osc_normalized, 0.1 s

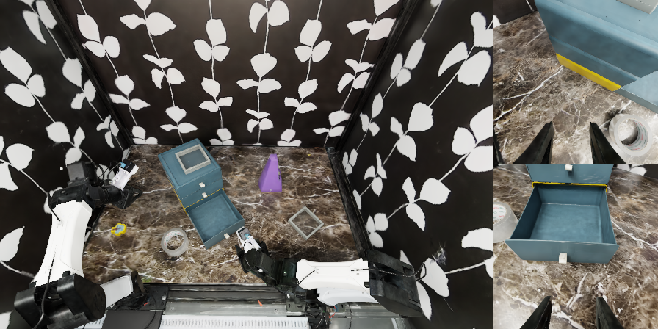R 160 -52 101, 69 49 -53, 58 -82 0, 44. L 296 334 235, 60 -28 -75, -43 -90 -2, 37. Camera -124 -57 904, 64 -1 -77, 1 -100 2

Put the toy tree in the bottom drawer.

[0.000, 0.000, 0.000, 0.000, 0.000, 0.000, 0.08, -0.056, 0.119, -0.101, 0.003, -0.033, 0.089, -0.12]
